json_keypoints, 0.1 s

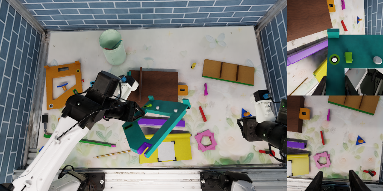R 225 -320 242, 37 5 -93, 8 -100 -2, 43. L 262 48 223, -2 -68 -73, -25 -70 66, 28. Camera 154 18 868, 26 2 -97, -1 -100 -2
{"right": {"points": [180.3, -325.8, 353.2, 222.8, -288.3, 242.8, 227.8, -351.3, 241.4]}, "left": {"points": [264.9, 130.0, 310.9, 256.0, 31.3, 239.0, 268.0, 65.2, 207.1]}}

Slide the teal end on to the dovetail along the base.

{"right": {"points": [183.2, -334.0, 346.4, 228.2, -302.1, 235.1, 228.5, -366.4, 235.4]}, "left": {"points": [262.3, 150.4, 293.2, 260.4, 60.1, 213.5, 257.2, 74.4, 199.9]}}
